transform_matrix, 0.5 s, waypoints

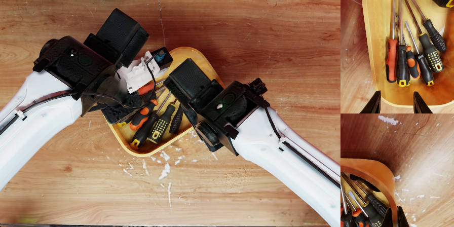R 266 -67 60, 13 3 -99, -83 -54 -13, 5. L 303 96 102, 7 -11 -99, -85 -53 0, 44. Camera 159 4 757, 17 0 -99, 1 -100 0
right matrix: 0.543 -0.829 0.134 0.266 -0.839 -0.544 0.032 -0.067 0.047 -0.130 -0.990 0.060; gripper: 0.005
left matrix: 0.528 -0.847 0.070 0.303 -0.840 -0.532 -0.106 0.096 0.127 -0.002 -0.992 0.102; gripper: 0.044

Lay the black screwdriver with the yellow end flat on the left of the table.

right matrix: 0.527 -0.831 0.176 0.275 -0.846 -0.534 0.015 -0.069 0.081 -0.157 -0.984 0.056; gripper: 0.000
left matrix: 0.525 -0.849 0.058 0.302 -0.843 -0.528 -0.103 0.096 0.118 0.005 -0.993 0.101
